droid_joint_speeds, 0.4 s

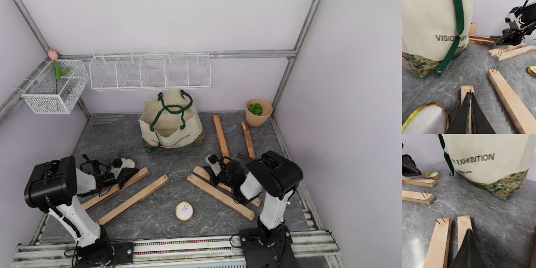R joints 26 102 14 66 -18 -6, 303 -105 56, 66 65 -37, 70 -72 -2, 0. L joints 15 107 31 23 73 52, 318 226 59, 42 -88 -24, -90 -43 1, 1. Camera -135 -24 855, 63 -7 -77, -10 -99 2

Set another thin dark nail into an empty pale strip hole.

[0.00, -0.01, 0.00, 0.00, -0.01, 0.00, 1.00, 0.00, 0.00, -0.01, 0.02, 0.00, -0.01, 1.00]
